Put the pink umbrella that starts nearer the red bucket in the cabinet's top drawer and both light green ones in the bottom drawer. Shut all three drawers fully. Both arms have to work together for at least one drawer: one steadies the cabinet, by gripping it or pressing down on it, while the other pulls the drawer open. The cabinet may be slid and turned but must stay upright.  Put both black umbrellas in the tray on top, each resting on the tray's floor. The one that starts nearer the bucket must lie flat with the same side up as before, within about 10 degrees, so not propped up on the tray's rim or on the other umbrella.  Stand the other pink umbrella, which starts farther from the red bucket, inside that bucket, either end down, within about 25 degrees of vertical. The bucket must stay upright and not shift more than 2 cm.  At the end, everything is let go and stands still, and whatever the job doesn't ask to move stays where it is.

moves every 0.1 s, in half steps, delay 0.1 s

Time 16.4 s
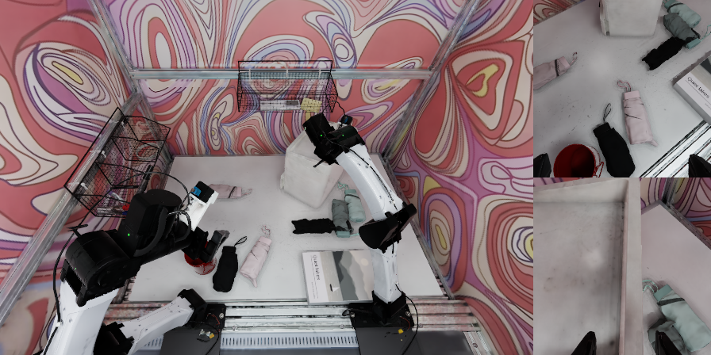C551 R561645399542564565584500445039 L467628317542568560581500442089

R502482494505502496500
R504486495
R505488496
R504490498
R501492498
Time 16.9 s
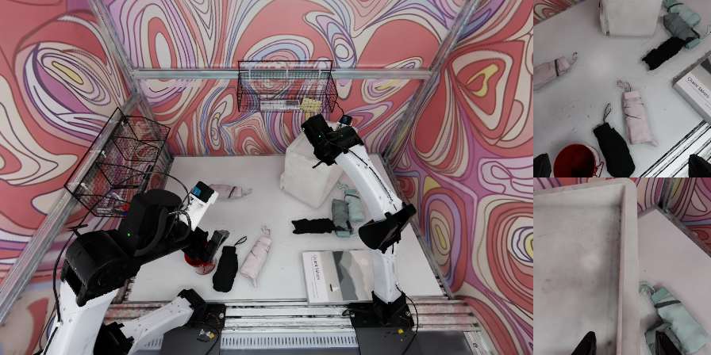C551 R561643399544562565583499444039 L467628317542568560581500442089

R500496500
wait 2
R499504502
R499504502
R499504502
R499504502
R499504502
R499504502
R499504502
R509506502499500504500
R519508501500500510500
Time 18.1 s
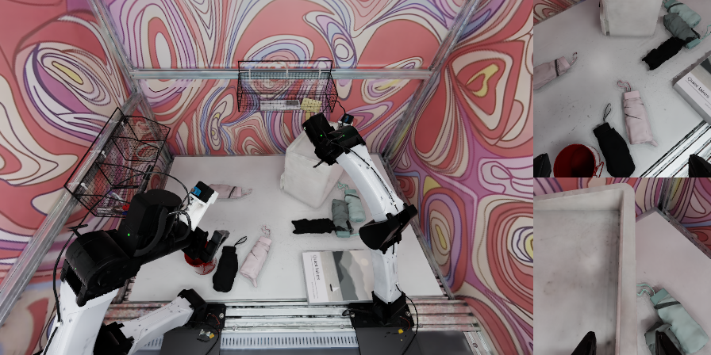C551 R561642399544561566583500444039 L467628317542568560581500442089

R520532513494500511500
R518550523492500514500
R509566534490500510500
R499582534487498508500
R493560527491496506500
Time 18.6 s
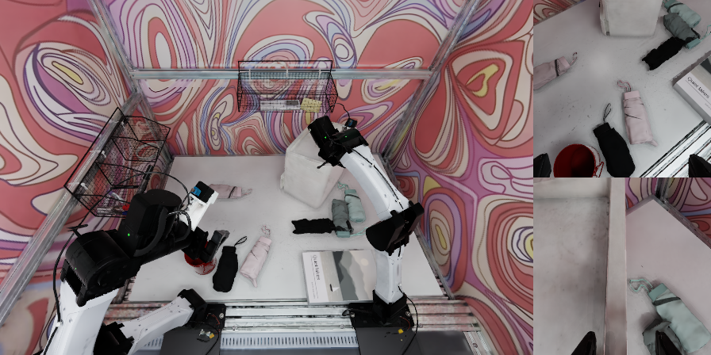C551 R565651401543566561582501442039 L467628317542568560581500442089

R490546520492496504500
R491532516493496502500
R495530514494496501500
R495528514493498500500
R496530512493498500500
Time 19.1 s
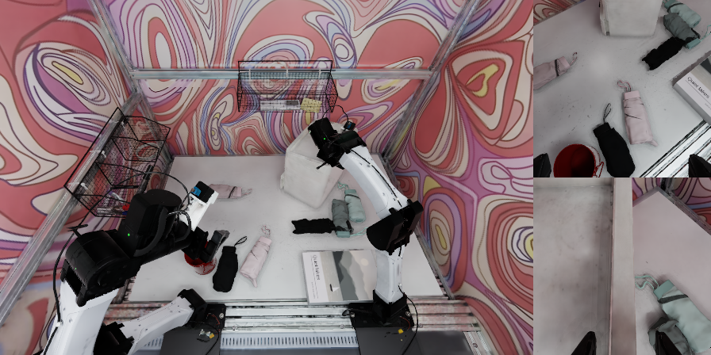C551 R564653402541568561582503443039 L467628317542568560581500442089

R497528510493498500500
R498526509493498500500
R498524509494498498500
R498518506
R498510503
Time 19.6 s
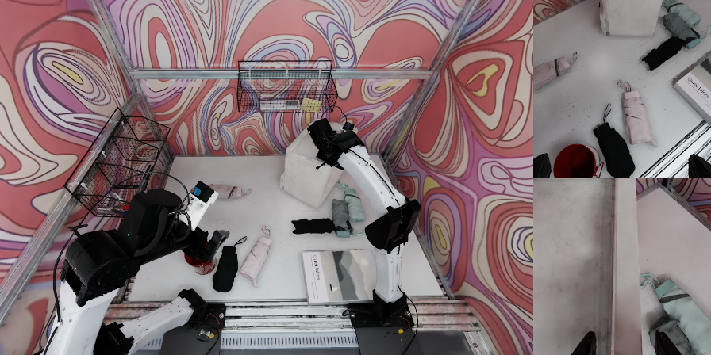C551 R564656403541569560582501443039 L467628317542568560581500442089

R499504502
hold
hold
hold
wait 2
R501500498500500500460
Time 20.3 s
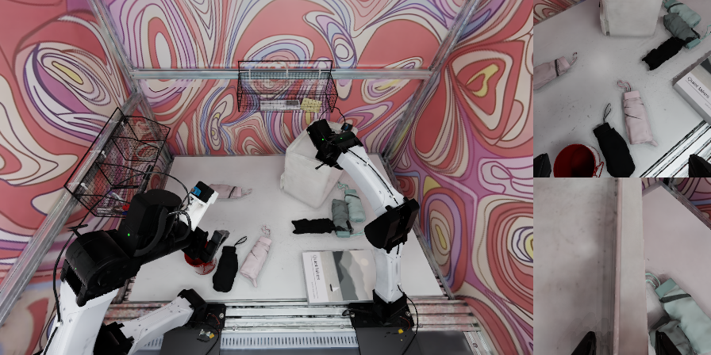C551 R564656403541569560582500443039 L467628317542568560581500442089

R501500498500500500460
R500498500500500500484
R497498500500498503484
R497498500502498501484
hold
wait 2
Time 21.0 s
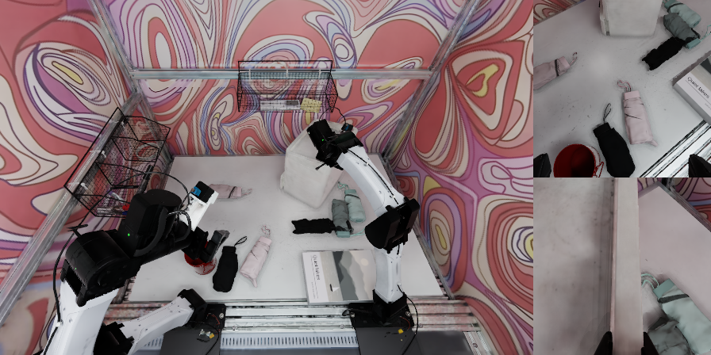C551 R565657403541569559582500443017 L467628317542568560581500442089

R497488500
R497478500
R498476503499492502490
R498476506502488501490
R498478509500482503490
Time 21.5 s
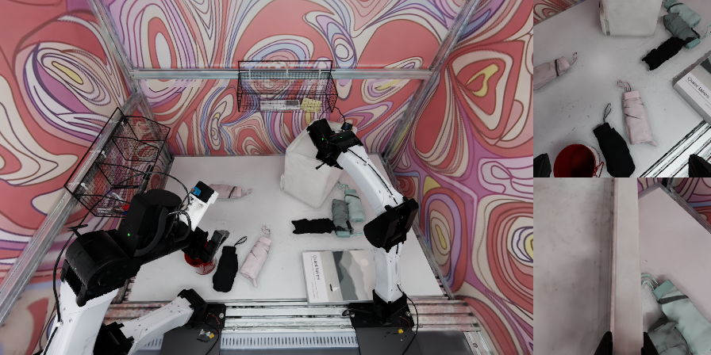C551 R565656404541569560583499444017 L467628317542568560581500442089

R497478510502478504490
R494478511502474504490
R493478510503472502490
R490476510502470501490
R489476512502468501490
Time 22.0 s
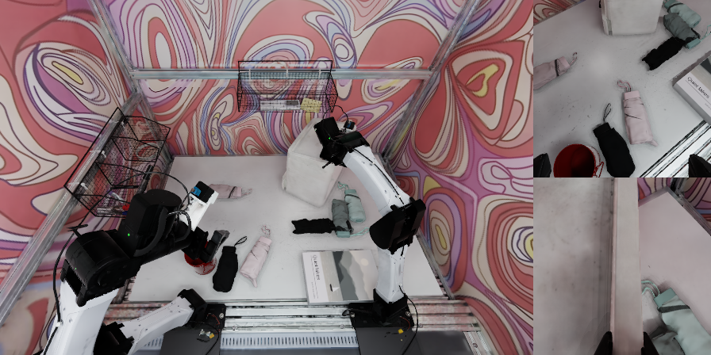C551 R567656406537569562587499450017 L467628317542568560581500442089

R487476510502466501490
R487476508502466501490
R485474506503466500490
R485474506503464500490
R486474505503464500490
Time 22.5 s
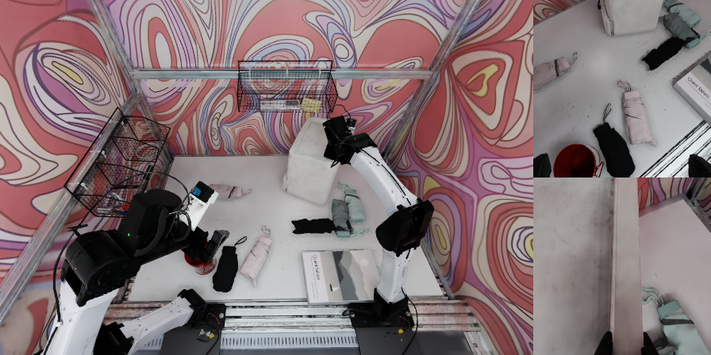C551 R569657410529569566592500461017 L467628317542568560581500442089

R486474505503464500490
R488474506502464501490
R486474505502464501490
R486474505502464501490
R483474502503462500490
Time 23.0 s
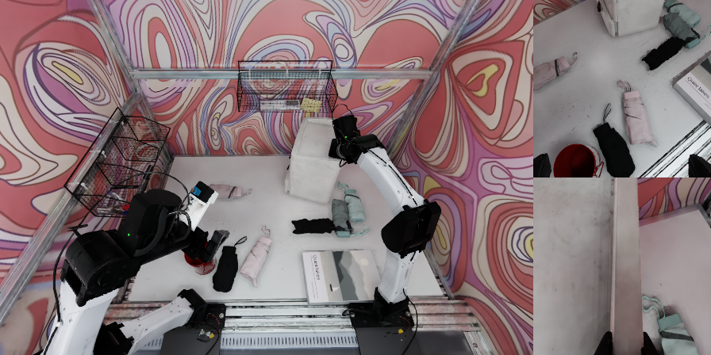C551 R571657413520569569596500473017 L467628317542568560581500442089

R482474501503462500490
R482474501503462500490
R482474501500462500490
R482474501500462500490
R482474501503460500490 L508506516504502495493
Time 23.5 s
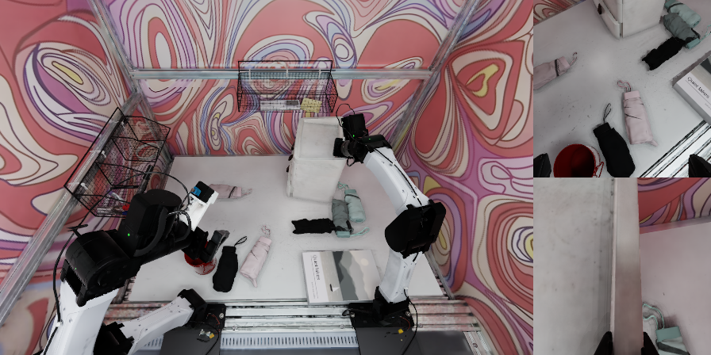C551 R573657416510570571599500486017 L467628317542568560581500442089

R477474501503460500490 L515514531509506492493
R474474501503458500490 L534530565515512486483
R474474501503458500490 L558534590521520481487
R473474503503458500490 L579540618525528476478
R473474503503458500490 L590536634530532473485
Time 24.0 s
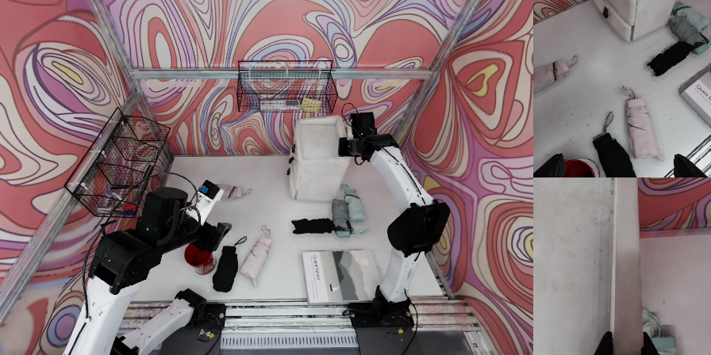C551 R575657417501570571600499500016 L471640329546565561581497441063

R472474504503458500490 L591528642534532471485
R471474506504458501490 L590522644538530469492
R472474504504458501490 L586514643542530467500
R472474504504460501490 L582510641543528465500
R472474504504460501490 L579506638546528465500
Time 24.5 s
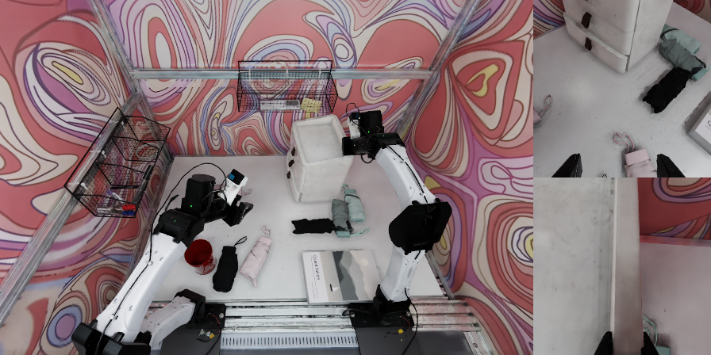C551 R576657419490570571599500514017 L486657356563552558572491431048

R473474503504460501490 L579504638546526465500
R473474503504460501490 L576508636545526466500
R474474501504460501490 L573508634545524466500
R474474501504460501490 L570508631543524465500
R476474499504460501490 L569506628543524465500
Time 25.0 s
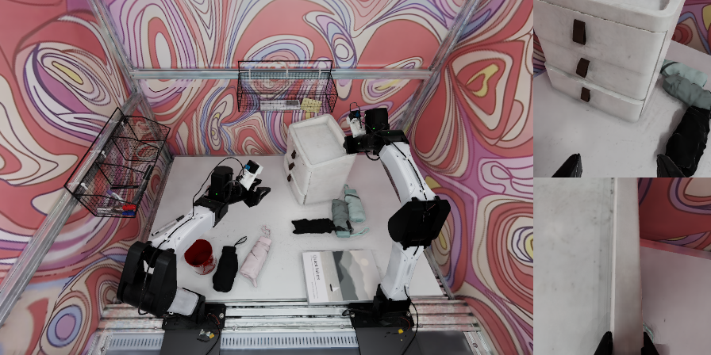C551 R577657422482570569597500526017 L499669380576534556561492421048

R474474498504460501490 L564494622542522467500
R475474497503460502490 L559478616544522468500
R478480493503466502490 L543468587539518471500
R479484492503472502490 L532468564532514477500
R482492491503480502490 L516470532522510484500
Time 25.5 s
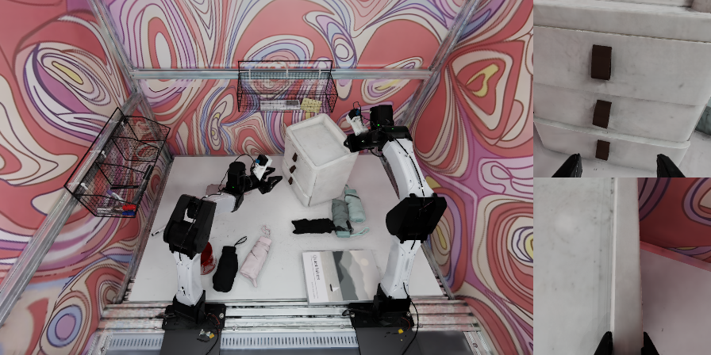C551 R577657424473570566593500538017 L511678402585513551552496414048

R485498494503488502490 L505472516514508491500
R486498495503490502490 L500478507509506494500
R485498494502490501490 L500486507505504496500
R486498495502490501490 L497490508
R486498495502490501490 L497494508
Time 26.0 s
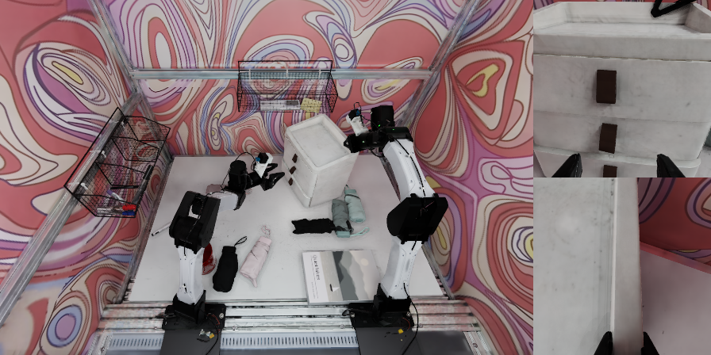C551 R577657424472569566592500540017 L513675404587505549549499413048

R486498495502490501490 L497496508
R486498495502490501490 L498504506
R486498495500490500490 L499506502
R486498495500490500490 L500504500
R488498493500492500490
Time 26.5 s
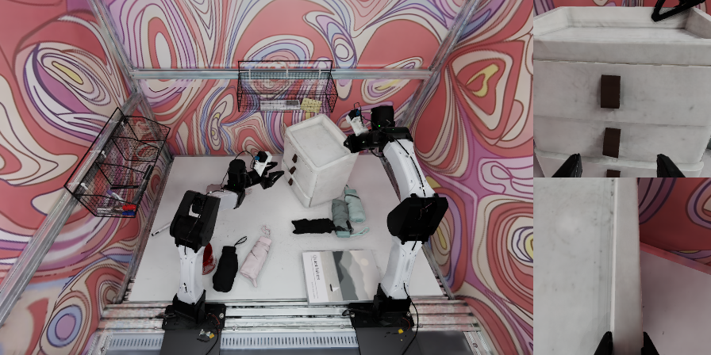C551 R577657424471569566591500541017 L513674405588504548548500412048

R489498494500494500490
R492498494
R494500495
R495498496
R495498496
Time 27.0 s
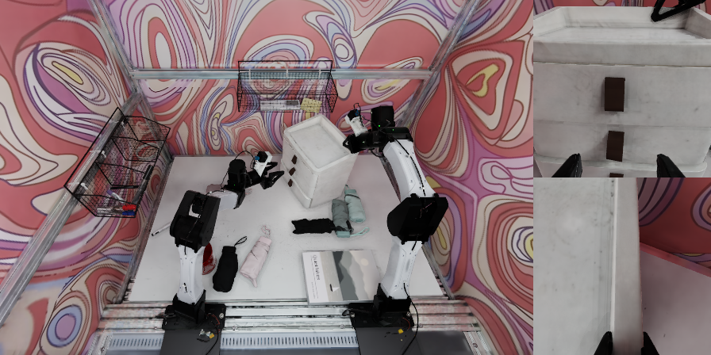C551 R576657424469569566590500543017 L513674405588504548548500412048

R495500496
R495500496
R495500496
R495500496
R495500496
R498500496
R498500496
R498500496
R497500498
R498500496 L510502507
R498500496 L521502515
R498500496 L539504529
L551510535
L558518533
L559520528
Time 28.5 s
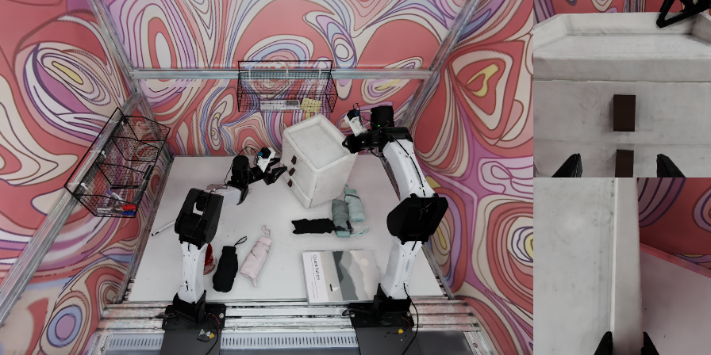C551 R575656424469569566590499543017 L518673411588503548547502412048

L551518525494498501500
L545516526494498501500
L537516520494498501490
L531516515494498501490
L521518508494498501495
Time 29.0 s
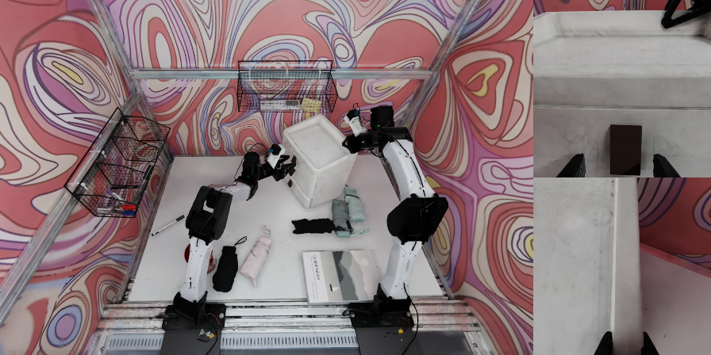C551 R575656424469569566590499543017 L526673415588503547547501412041

L514516505
L509514502
L509512502
L509512502
L509510502
L507510500
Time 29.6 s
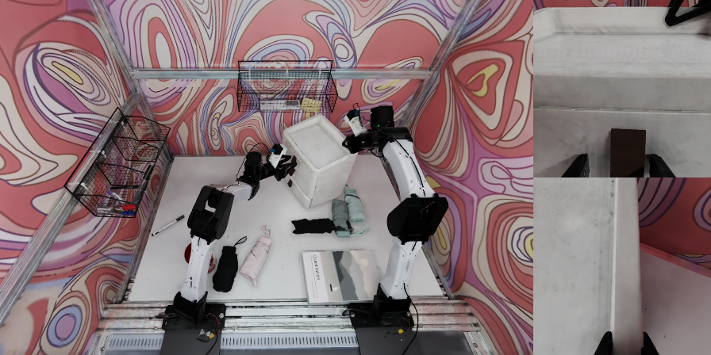C551 R575656424469569566590499543017 L527674416588503548548500412038

L508508499
L506506499
L504504498
L504502498
L504502498
L503504500
L503502500
L503502500
L504502498
L501502498
L501502498
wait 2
L503486492503500500493
L502468487506500499493
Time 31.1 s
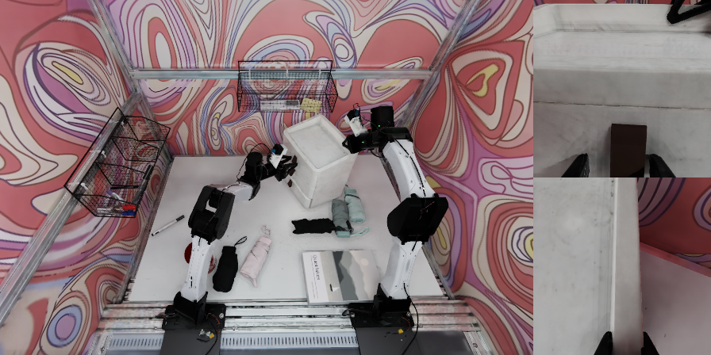C551 R576656423469569566590499543017 L527675416588504548548500412037

L503486490503500500464
L501504496499498502468
L487478490504498498481
L476452482510498497481
L456454472510498497481
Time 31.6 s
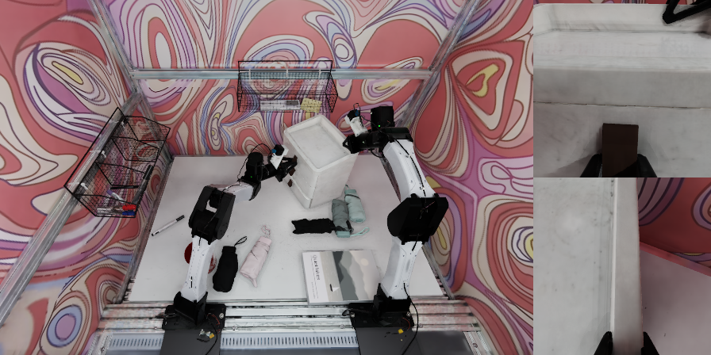C551 R576657423469569566590499543017 L528675415588504547547499412020

L439456465508498499490
L421460459508498499490
R504500505 L413464456508502499490
R504498505 L407468454510502497490
R505500506 L405468454510502497490
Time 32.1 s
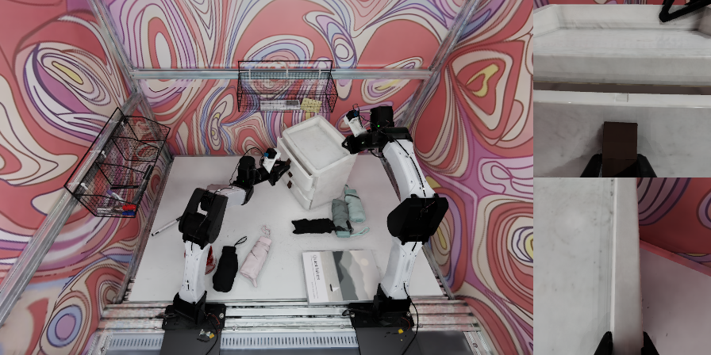C551 R575656423468569565589499545017 L518674408587505549549500413020

R505500506 L405468454510502497490
R505498506 L403468453510502497490
R506498505 L405470454508502499490
R505500506 L403472453508502499490
R505500506 L415470460508502499490
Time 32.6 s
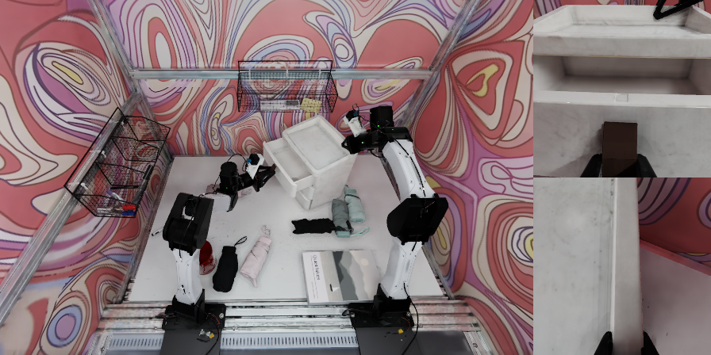C551 R575656422468569565590499544017 L502674401587505549549500413020

R505500506 L425472464508502499490
R505500506 L448488476504502498490
R505498506 L465506487500502500490
R505498506 L474504491
R505498506 L476502492
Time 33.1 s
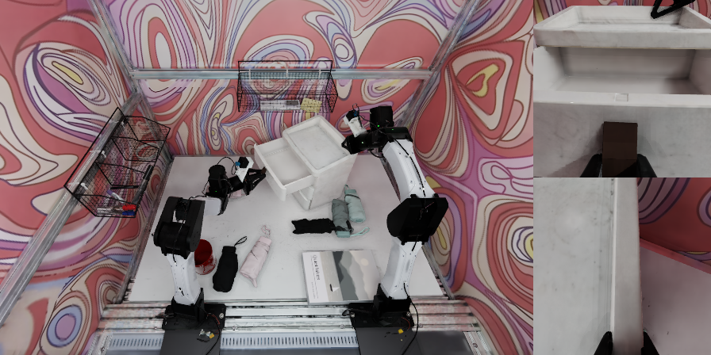C551 R575656422469570564590500544017 L496675398588504548548500412020

R505498506 L476502492
R505498506 L476502492
R505498506 L476502492
R502498507 L480502493
R501498506 L486500495
R499498504 L492498497
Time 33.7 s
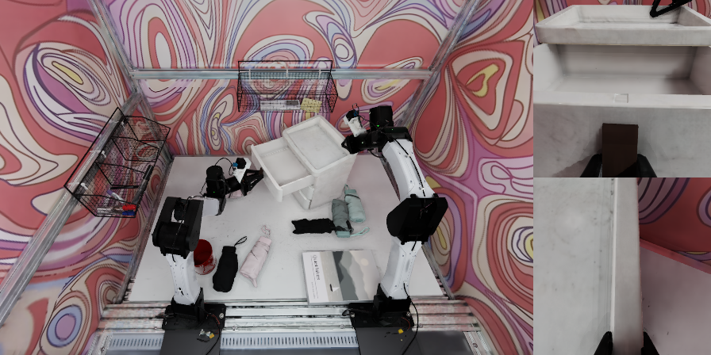C551 R575657423469570565590500544017 L494675398588504547547500412020

L497496498
hold
hold
hold
hold
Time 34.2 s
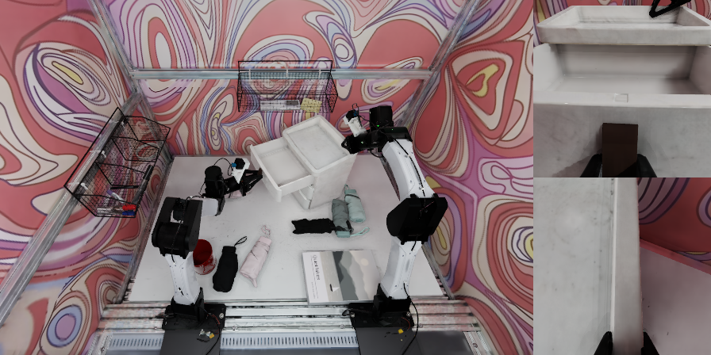C551 R575657423469570565590500544017 L493675397588504547547500412020

hold
hold
hold
hold
hold
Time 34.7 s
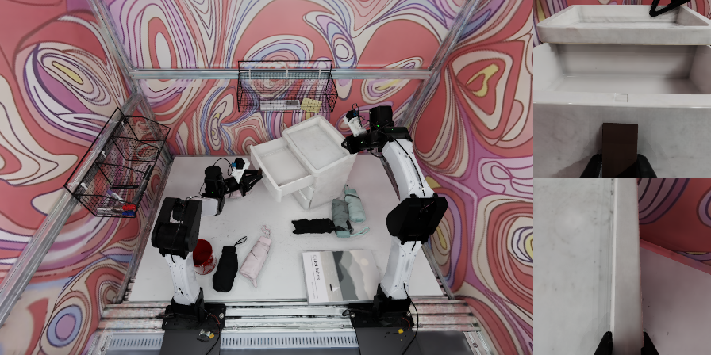C551 R575657423469570565590500544017 L493675397588504547547500412020

R500498503502498501524 L504498498501500498529
R500498503502498501524 L503498500500500497529
R499500502502498501520 L503498500501500498524
R504506495 L500492503
R506510492495502496500 L500490503507500500500
R506512492494502498500 L500490503507498500500
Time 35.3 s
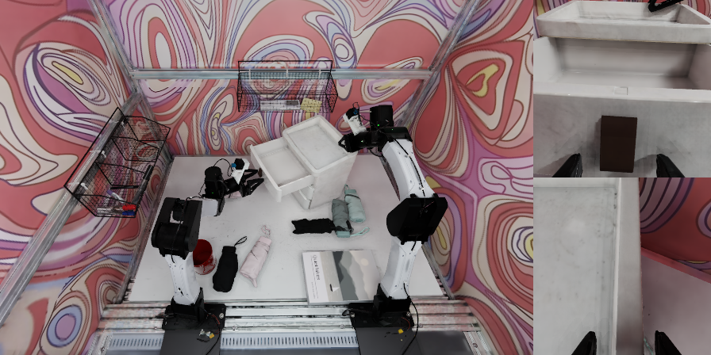C551 R574655424467567567589500545039 L493676397588505547547497412048

R506512492494502498500 L500490503507500500500
R506512492494502498500 L500490503507500500500
R506512492495502496500 L500492503
R509480484501502498500 L482486491
R512448474507502500500 L460478480506500499500
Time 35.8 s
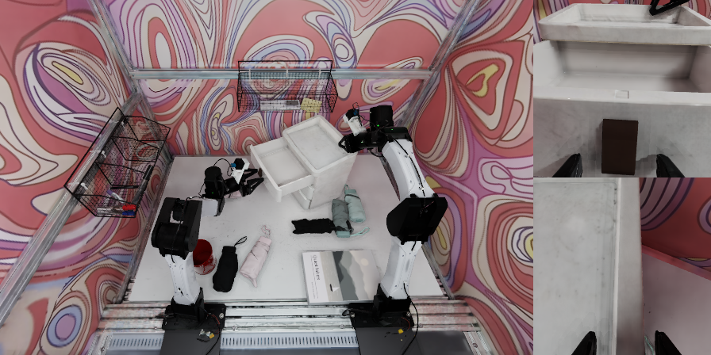C551 R574656423467569565590500545039 L493675397588504548548498412048

R513410465515500504500 L432502492500500500500
R513380455522500507500 L407530508494502501500
R489376434520506510512 L394564539492502501500
R462388420516512512512 L392590559492504501500
R427424394504524515527 L412590559492504501500
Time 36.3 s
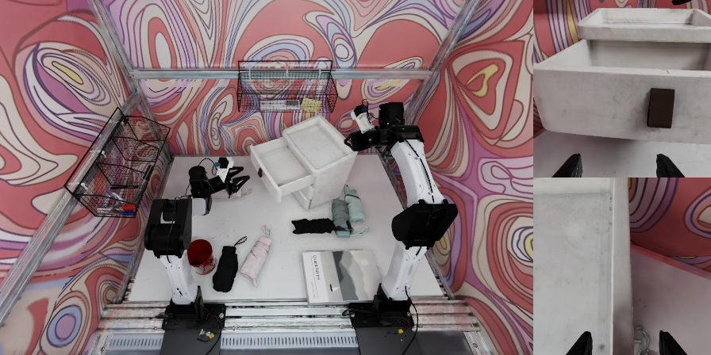C551 R577644415469564570591501540050 L474678403585504552552498415048

R400454383495534516521 L427576545493502502500
R391480382492540517528 L450496513501498506500
R402490387494546515518 L463430493504492508500
R419510395494548515510 L473416483501490508500
R425524402496548515500 L477416481500488507500
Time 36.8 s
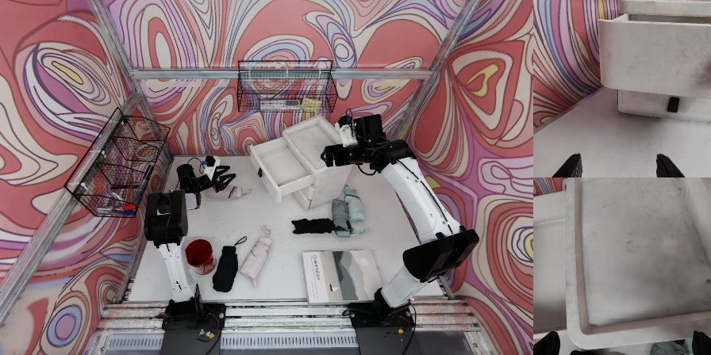C551 R552644389474570567596510527088 L462676407582505556556502417048

R430542406498546513500 L484472488492490504500
R428550409500544513500 L487528498483494500500
R423560416500544513500 L490548503480496497500
R420568420500544513500 L490544503482498497500
R418568419502544514500 L492542501484498498500
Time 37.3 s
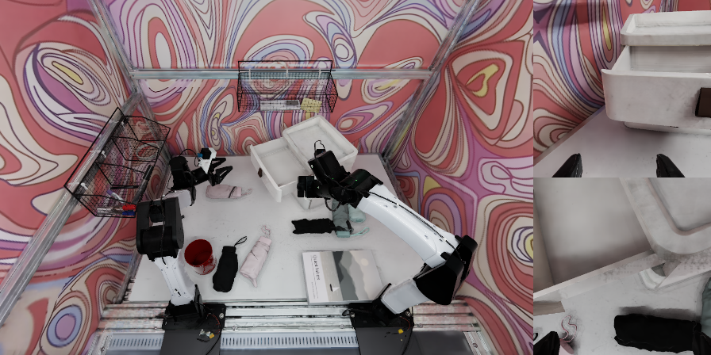C551 R532662367484576563599513509088 L461668406581505559558505419048

R418570419500544513500 L492542501484498498500
R416574415500544513500 L492540501486498499500
R418576412499546512500 L492540501486498499500
R421576404498546509500 L494536501488498499500
R423574403498546509500 L497528500491500498500
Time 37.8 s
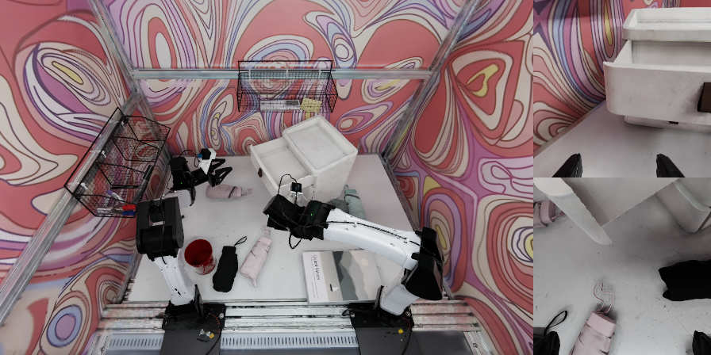C551 R512680346493579560598516490088 L460672406580508559559501420048

R419562405499546512500 L500514500
R419556405499546514500
R430548413499542512500 L500496500
R442546420498538509500 L500494500
R464532441499532504500 L501494498
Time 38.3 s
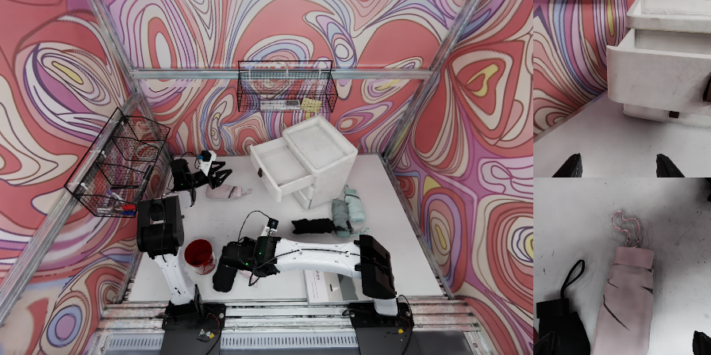C551 R492695325499583556593522470088 L460674406580509560560498420048

R478522456500526503500 L501494498
R496496475502518501500 L501494498
R507478488503512502500 L501494498
R513476492503506500500 L501494498
R512480494 L501494498
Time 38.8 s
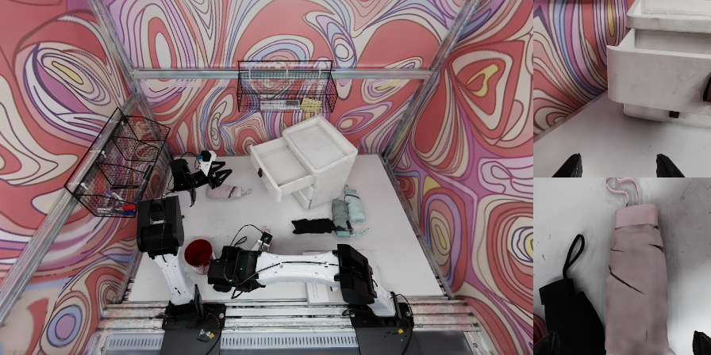C551 R488698320502583556588525459088 L460674406580509559560498420048

R511480496 L501496498
R508480496 L500496500
R508480496 L500496500
R508480496 L500496500
R506480495 L500496500
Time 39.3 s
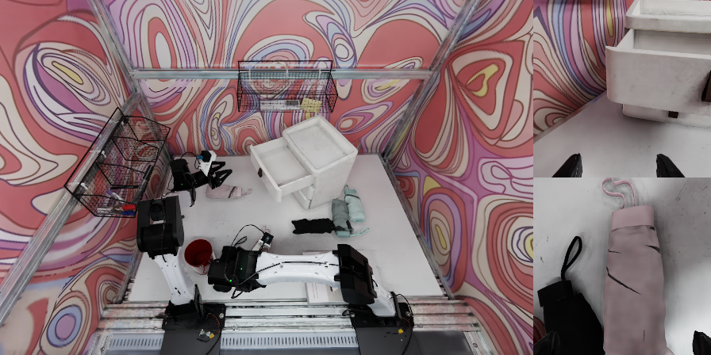C551 R488698320503583555588524458088 L460674406580509559559499420048

R504484498
R503486500
R502488504
R501490506
R499490504
